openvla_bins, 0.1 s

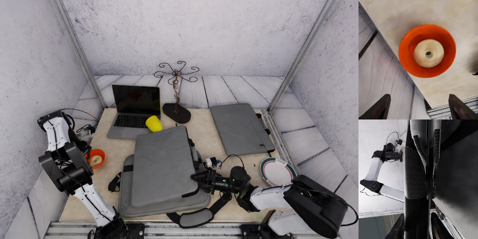R 64 255 749, -97 -8 22, 10 70 71, 32. L -469 164 836, -2 67 74, 90 33 -28, 75. Camera 876, 1 -66 -75

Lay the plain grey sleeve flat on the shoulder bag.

128 129 131 128 133 126 0 128 128 128 128 128 128 213
